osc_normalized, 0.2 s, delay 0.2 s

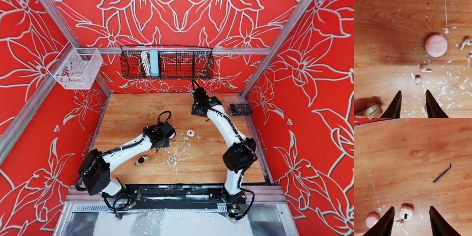R 456 -142 170, 45 -1 -89, -11 -99 -4, 54. L 276 84 83, 31 -1 -95, 7 -100 4, 39. Camera -3 -15 850, 51 1 -86, 4 -100 1

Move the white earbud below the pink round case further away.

[0.079, -0.035, 0.138, -0.001, -0.144, 0.058, -0.04, -0.005, 0.003, -0.002, 0.000, 0.000, 0.000, 0.20]
